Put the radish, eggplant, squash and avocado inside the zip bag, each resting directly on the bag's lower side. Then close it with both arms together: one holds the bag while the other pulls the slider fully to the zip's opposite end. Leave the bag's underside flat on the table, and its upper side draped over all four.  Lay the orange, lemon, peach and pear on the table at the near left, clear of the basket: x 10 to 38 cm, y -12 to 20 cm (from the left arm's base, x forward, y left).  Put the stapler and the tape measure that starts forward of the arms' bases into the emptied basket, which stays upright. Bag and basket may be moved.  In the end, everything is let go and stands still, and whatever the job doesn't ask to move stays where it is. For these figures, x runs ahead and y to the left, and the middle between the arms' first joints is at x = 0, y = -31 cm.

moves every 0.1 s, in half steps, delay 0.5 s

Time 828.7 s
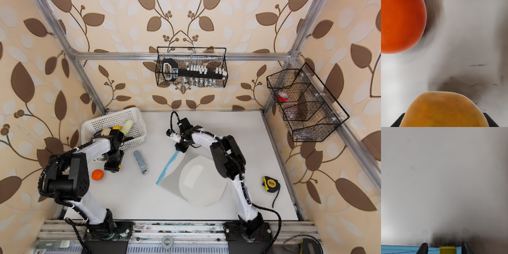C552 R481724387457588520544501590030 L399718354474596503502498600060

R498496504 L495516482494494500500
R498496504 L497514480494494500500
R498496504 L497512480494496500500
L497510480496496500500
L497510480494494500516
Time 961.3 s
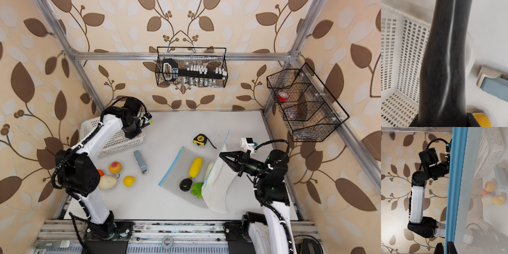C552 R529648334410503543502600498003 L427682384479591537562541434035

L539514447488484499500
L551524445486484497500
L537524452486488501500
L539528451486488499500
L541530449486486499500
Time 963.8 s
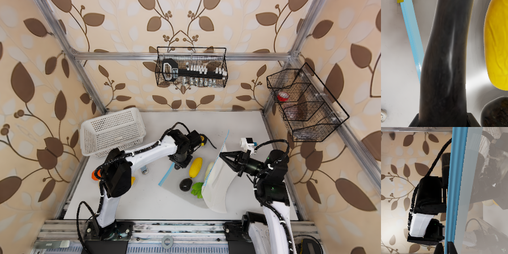C552 R529648334410503543502600498003 L489705352493598517584515448035

L475538484491500509500
L473532482491500511500
L473530482491500511500
L471532480491500511500
L469536478489500513500
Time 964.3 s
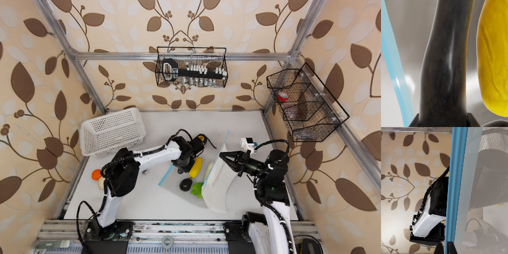C552 R529648334410503543502600498003 L491715352494598516586514450035

L469530478489500513500
L471526480489500513500
L469524480489500513500
L469522478489500513500
L469522478489500513500
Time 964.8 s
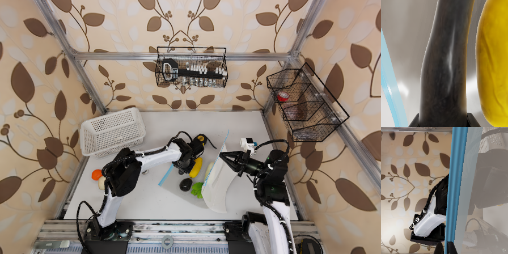C552 R529648334410503543502600498003 L491718352495598517586513450035

L466520476489500513500
L466518476489500513500
L466518476489500513514
L467516478489500513513
L471514480491500511508
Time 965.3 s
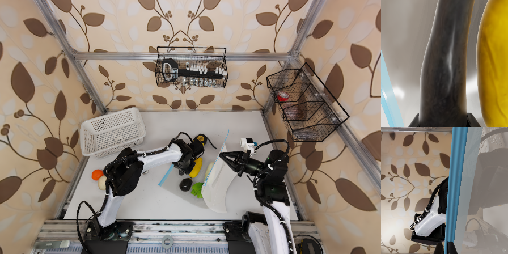C552 R529648334410503543502600498003 L492719352495598517586513450035

L477508483493502508500
L485504489494502506500
L494500494
hold
hold
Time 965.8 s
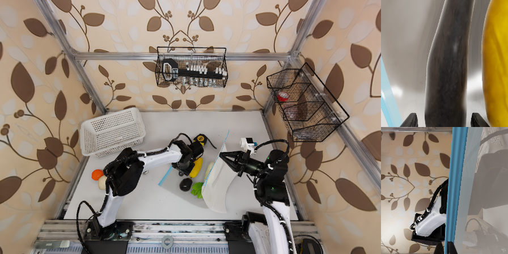C552 R529648334410503543502600498003 L490721351493599515585514450047

L502498502
L502498504
L504498504
L504498504
L502498502
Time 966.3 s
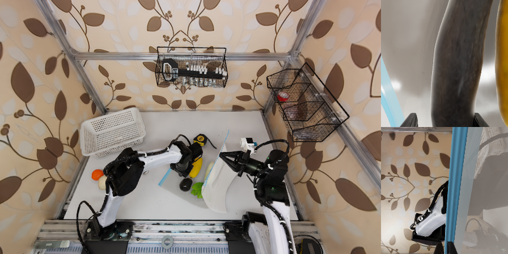C552 R529648334410503543502600498003 L488722349490599512585515450047

L504498504
L504498504
L502498504
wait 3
L502450502502500498500
L500402500
L507380516511506485500
L508374526521512477500
L511404545524516470540
L522436567526516468540
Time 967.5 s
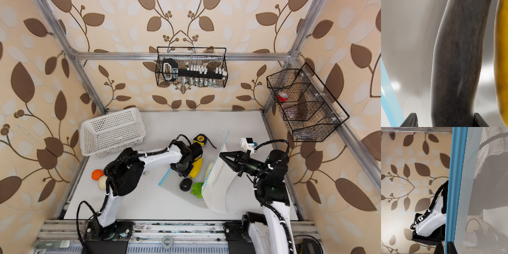C552 R529648334410503543502600498003 L488721349489599512585515449047

L529468572524516470528
L537484578524518470507
L545486581526518470500
L550486587526518468500
L552492593528518468500
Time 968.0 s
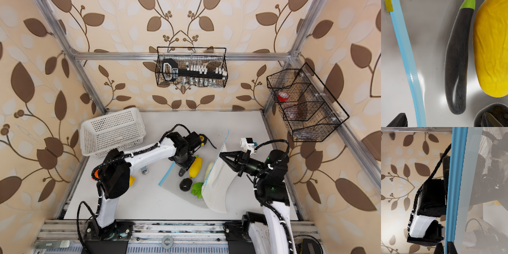C552 R529648334410503543502600498003 L491703356502598522583510446086

L554496595528520468500
L554492591528518468500
L549486571524516472500
L546480563522514475500
L546474559523512477500
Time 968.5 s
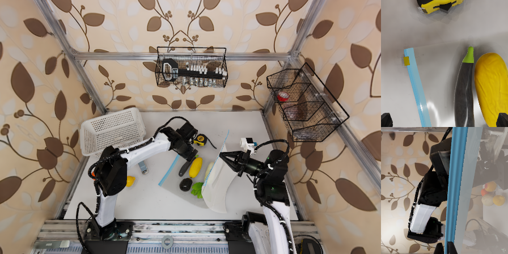C552 R529648334410503543502600498003 L495702369518593531580505440093

L544474557521512477500
L537472554521510477500
L533472548519508479500
L531470542519506481500
L531472540517506483500
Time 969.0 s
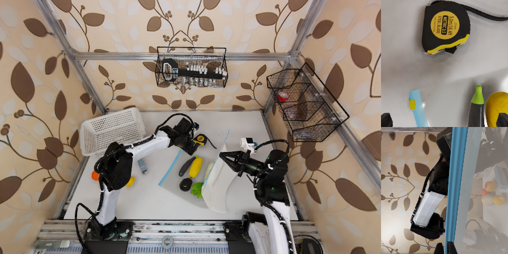C552 R529648334410503543502600498003 L500704381530587538576502435093

L530472538517506483500
L528472538517506483500
L526472536515506483500
L524470533515504485500
L522470527513504487500
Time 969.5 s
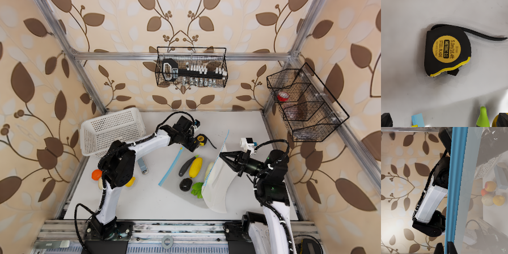C552 R529648334410503543502600498003 L503705387538583541573500432093

L519470523513502487500
L519470521511502489500
L519472519511502489500
L517472519511502489500
L515478515509502491500
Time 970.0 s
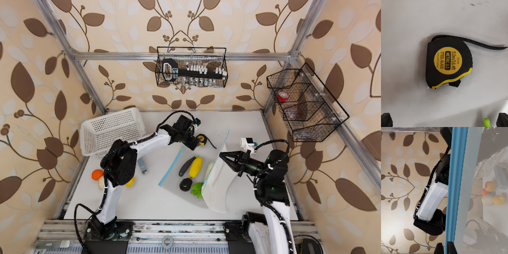C552 R529648334410503543502600498003 L504705390541581542572499430093

L511482511508502494500
L506488508506500496500
L502492506
L500494502
hold
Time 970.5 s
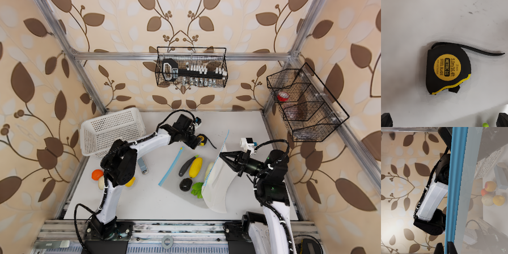C552 R529648334410503543502600498003 L506703391544578544571499430093

hold
hold
L510526507500504500500
L521552517500508500500
L523556519498508500500
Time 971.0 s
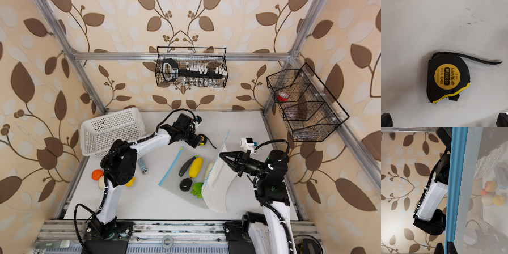C552 R529648334410503543502600498003 L507701393546576546571500429093

L527570522498508502500
L529562520500510500500
L532550524502510498500
L529544520502508498500
L525536518
L521530515
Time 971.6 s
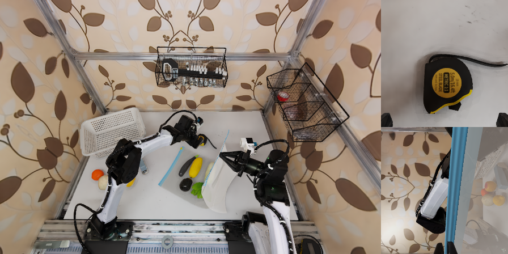C552 R529648334410503543502600498003 L509708395547577544569499428093

L519526511
L516524507
L514522505
L514522505
L514524505
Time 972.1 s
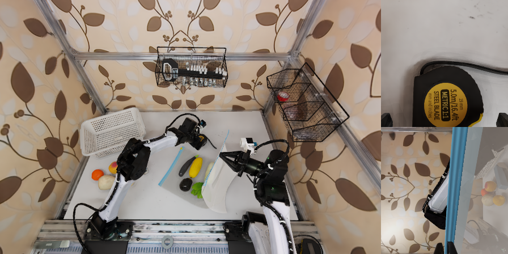C552 R529648334410503543502600498003 L514717399548576543567500425093

L514524501
L512524499
L510520495
L508516496
L506514494
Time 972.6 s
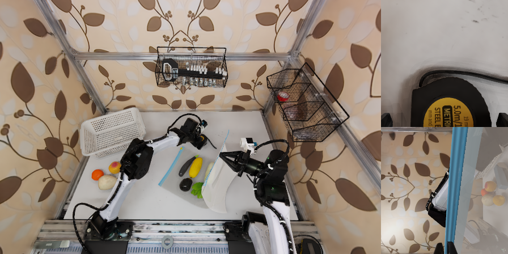C552 R529648334410503543502600498003 L516719401549575544566500425093

L506514494
L508512494498502502495
L506512496498502502495
L502508498498502502492
L498506496498500502492
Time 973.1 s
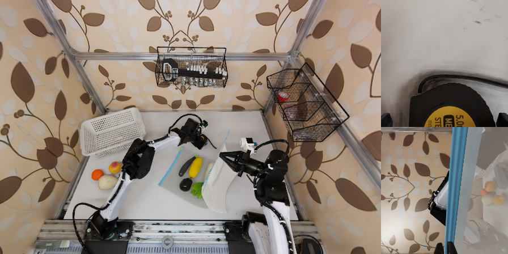C552 R529648334410503543502600498003 L517721402549576543566500425093

L498504496498500500492
L498504496498500502492
L498502498498500502492
L496502498498500502492
L496502500500498502492
L498502500500498502492
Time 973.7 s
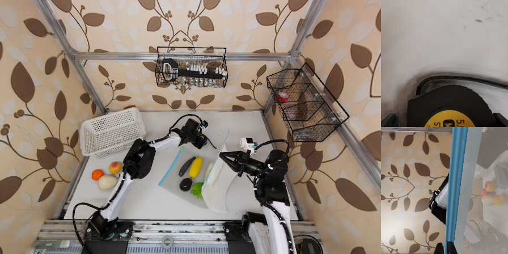C552 R529648334410503543502600498003 L517722402549576543566500425081

L498502500500498502492
L498502500500500500495
L498502500500500500495
L498502500500500500506
hold
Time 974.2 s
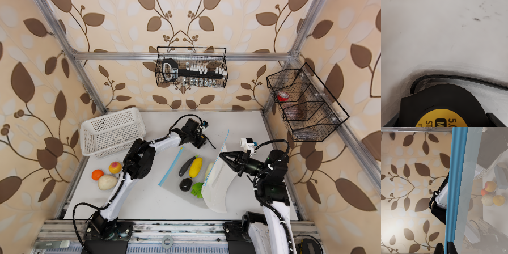C552 R529648334410503543502600498003 L517722402549576542566499425070

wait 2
L500476498
L500452498
L478418497500492500500
L458384499500484500500
L436372500502474498500
L426364503507468492500
L417368511511464489500
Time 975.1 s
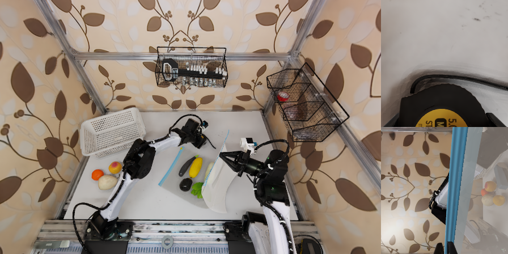C552 R529648334410503543502600498003 L517722402549576542566499425070

L435392518511470489500
L439400520513468489500
L435406514511468489500
L424400509511464489500
L441398516513470487500
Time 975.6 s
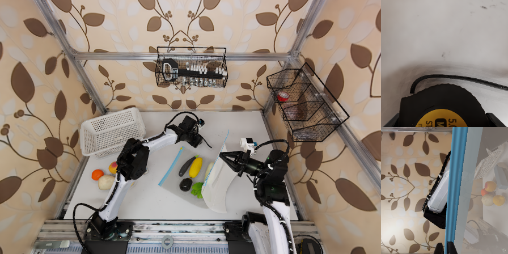C552 R529648334410503543502600498003 L508714398541581542572499431070

L437392518515468487500
L433396514515466489500
L420400507513464491500
L434410508513468491500
L429408510513468491500
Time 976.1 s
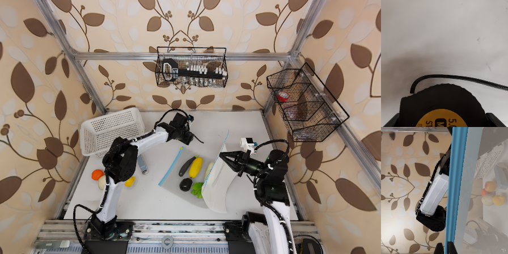C552 R529648334410503543502600498003 L493706399531582548584500446070

L424408509513466491500
L414408503511462491500
L428414504512468493500
L426416505514468493500
L420422503512466493500
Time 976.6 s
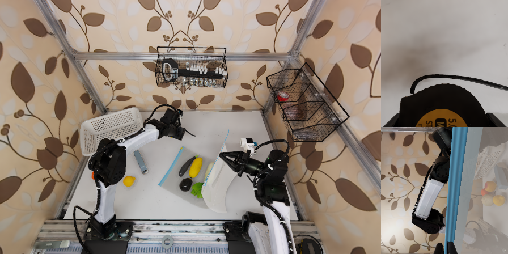C552 R529648334410503543502600498003 L482698399524581554591501459070

L408424500512462493500
L422428501512468493500
L418430501514466495500
L418436499514466495500
L406438496512462495500
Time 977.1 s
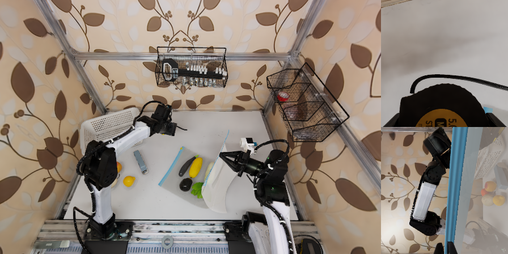C552 R529648334410503543502600498003 L468691400513580558597501477070

L418440499512468497500
L416442499514466497500
L414448497514466497500
L403450494514462497500
L418450497514468497500
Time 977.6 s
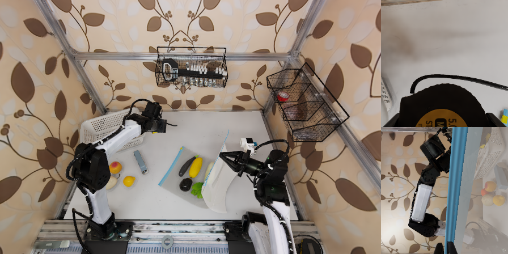C552 R529648334410503543502600498003 L453687399503581559600501495070

L416450497514466499500
L416452497514466499500
L403456494514464499500
L415456493514468499500
L413456493514468499500
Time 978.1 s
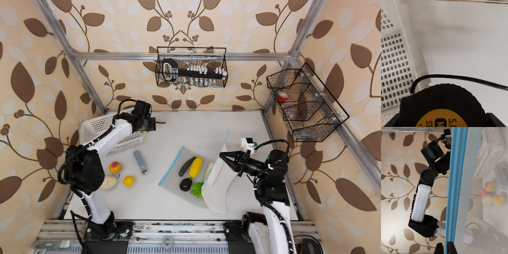C552 R529648334410503543502600498003 L437685399491581558599501514070

L415456493514466499500
L403458494514464499500
L417458493514468501500
L415464491514466503500
L417470491514466503500
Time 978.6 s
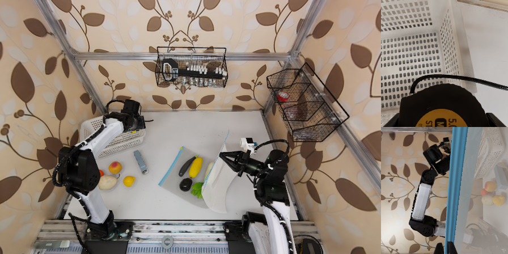C552 R529648334410503543502600498003 L424685399482581556596501529070

L405478492512462503500
L422474495514468503500
L420484497514466503500
L422498497512464503500
L412510499512462503500
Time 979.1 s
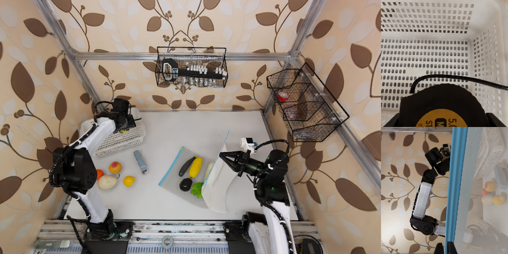C552 R529648334410503543502600498003 L409685399473580553590501545070

L424506503510466505500
L424518503510466505500
L426524505510466505500
L418530505510462505500
L428522502510466505500
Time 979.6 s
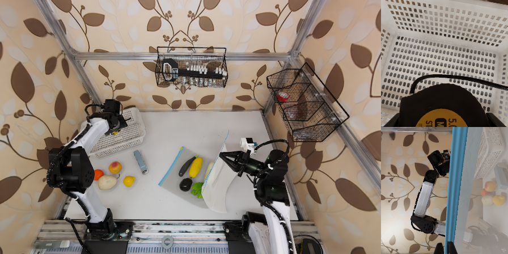C552 R529648334410503543502600498003 L394687397463580548579500561070

L428524500510466505500
L430526502512466507500
L422536503512464507500
L436526500510470507500
L450538499508476507500
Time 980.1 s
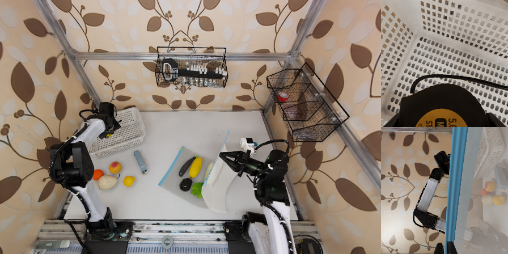C552 R529648334410503543502600498003 L382695397456580540568501573070

L464540502510482507500
L468546504510484507500
L472532504508486507500
L474522504509488509500
L476512507511490509500
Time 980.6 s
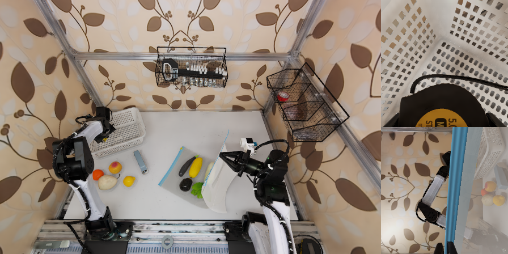C552 R529648334410503543502600498003 L372704396450580533556501583070

L478512505511490509500
L480516503509490509500
L480512501508490507500
L480504501508490507500
L480500501508490507500
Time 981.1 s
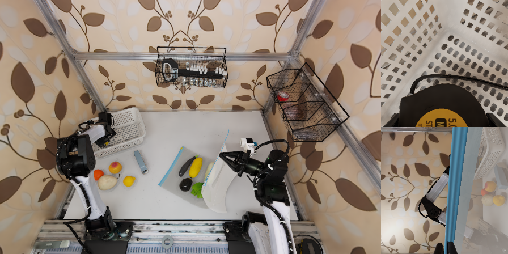C552 R529648334410503543502600498003 L370715396449580531553501585070

L482500501508492507500
L482504499506492508500
L482502497504492508500
L484504495502492508500
L484506493502492506500
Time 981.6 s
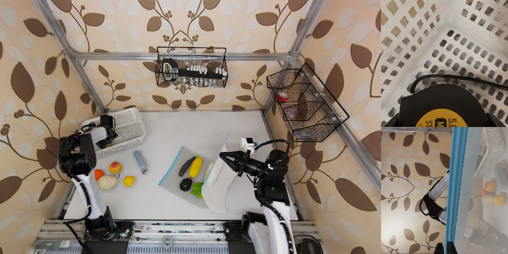C552 R529648334410503543502600498003 L369720397449580532552500585070

L485506491502492506500
L487506491500492504500
L487506491500492504500
L487506489500492504500
L487506489500492504524
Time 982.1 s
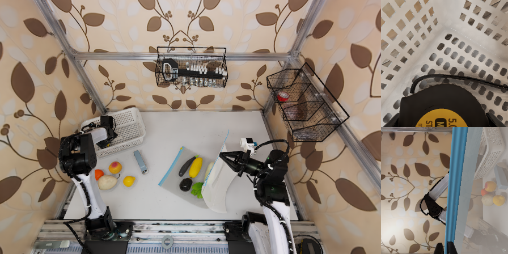C552 R529648334410503543502600498003 L369720398447578533552498585070

L489506491498494504524
L491506491498496502514
L496504494
L500502496
hold
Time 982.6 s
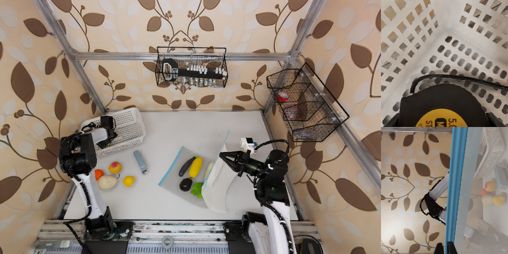C552 R529648334410503543502600498003 L368720398446577534551498586075

hold
hold
hold
hold
L502452500
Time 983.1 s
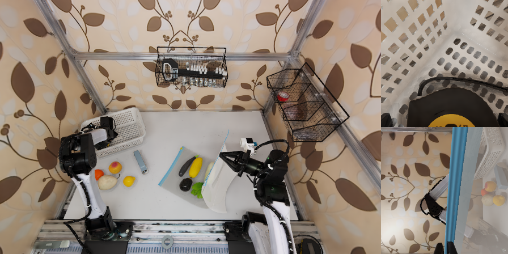C552 R529648334410503543502600498003 L367721397444577532549499587093

L504404498
L521360491498508496495
L535320490500514494495
L533354490502512494492
L549374477493518488492
L570396464483526485492
L597394450479532481492
L615380443483536479492
L614402437485532481492
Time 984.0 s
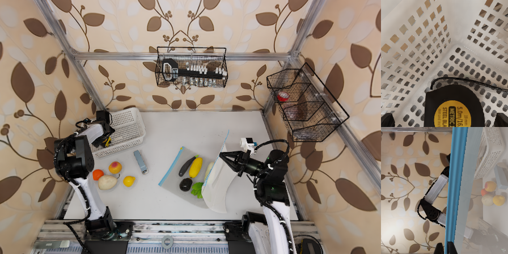C552 R529648334410503543502600498003 L367705395445577531549500587088

L608438435485528483492
L600468436483524483492
L575482449487518485494
L573494447487516485500
L579500445489516487500
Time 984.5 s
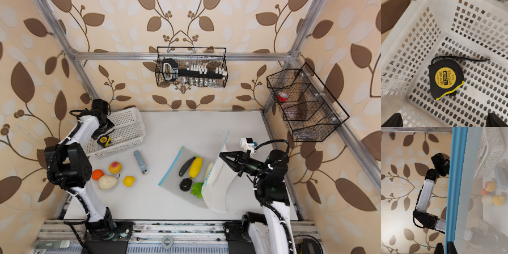C552 R529648334410503543502600498003 L382684389455583533561501579071

L590502440491518485500
L577496453493514486500
L571502455495512486500
L571510453495512484500
L581522445491514485500
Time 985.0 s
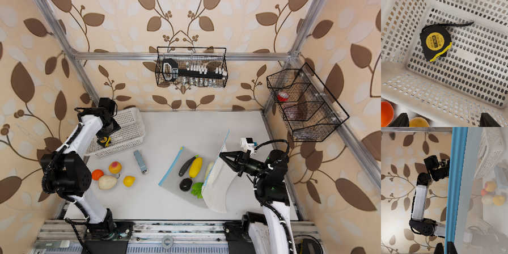C552 R529648334410503543502600498003 L396682381464588530570505571063

L570510460495512484500
L568512464497512484500
L568520462497512484500
L575528455495512484500
L568518466497512486500
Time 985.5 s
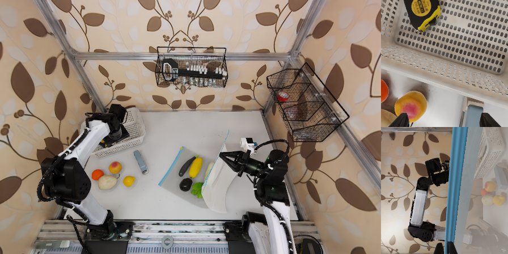C552 R529648334410503543502600498003 L408686373470591528576506565063

L559514474499510486500
L549510477499508486500
L547508475499506486500
L545506477499506486500
L539502480499506488500
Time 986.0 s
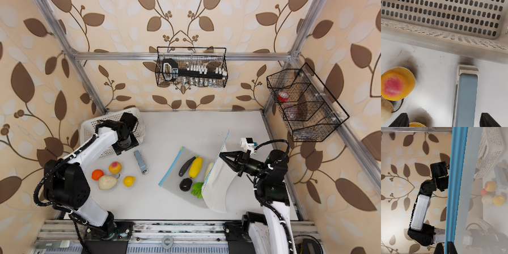C552 R529648334410503543502600498003 L420693366476594525582505558063

L533498482499504488500
L531496484499504490500
L529496482499504490500
L529498482499506490500
L527500480497506490500
